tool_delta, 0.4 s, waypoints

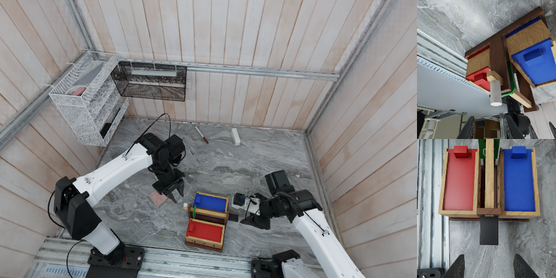R 138 706 240, -59 80 10, 19 1 98, 47. L -100 681 293, 32 88 -34, 73 0 69, 30. Camera 880, 1 77 64, 100 -2 0

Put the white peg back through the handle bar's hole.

done
